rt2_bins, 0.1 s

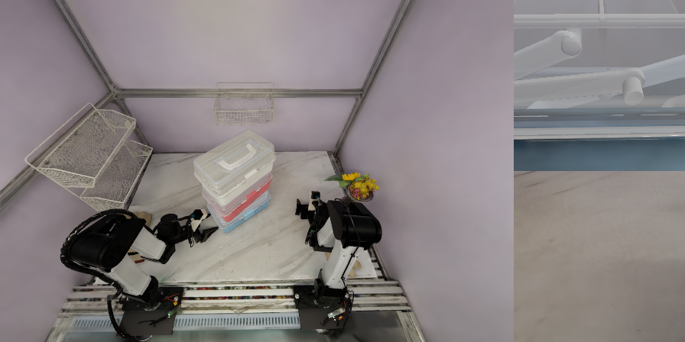R 381 -321 32, 94 1 -34, 1 -100 0, 91. L 274 132 39, 52 -78 -35, -83 -56 0, 69. Camera -55 -61 801, 63 -1 -77, -1 -100 1

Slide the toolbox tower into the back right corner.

0 128 128 128 128 128 128 0 130 124 128 128 128 127 63
